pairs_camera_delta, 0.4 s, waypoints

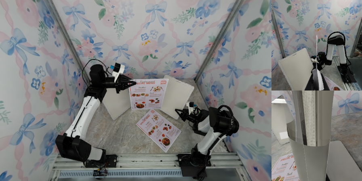R 329 155 892, -77 -42 49, 62 -26 75, 13. L -11 -42 594, 100 -1 -1, 0 76 -65, 8. Camera 885, -2 -64 -77

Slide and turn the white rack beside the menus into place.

R: position x=+1 y=+5 z=-7 rotation rx=+2.8 ry=+1.3 rz=+0.2 grip=-13 | L: position x=+0 y=+0 z=+0 rotation rx=-0.2 ry=+0.0 rz=+0.0 grip=-8
